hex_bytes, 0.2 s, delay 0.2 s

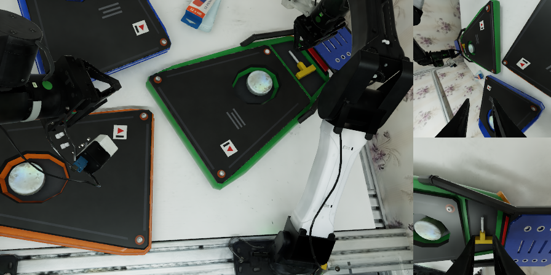R 354 638 506, -2 100 4, 83 0 55, 29. L -63 502 263, 66 61 45, -58 79 -21, 35. Camera 735, 18 92 36, 98 -19 0

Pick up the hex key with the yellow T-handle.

84A8348867C084D7FEB52800800800800800800A4D
